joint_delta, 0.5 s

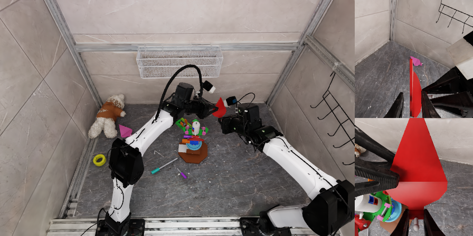R joints 23 79 68 -23 -2 6, 392 -146 265, 76 33 -56, 33 -94 -11, 20. L joints -34 118 112 -20 36 0, 427 -104 310, 27 -90 -34, -89 -36 27, 24. Camera -122 67 897, 64 -1 -77, -1 -100 0

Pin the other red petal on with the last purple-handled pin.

R500500500500500500484 L497527521503504499499
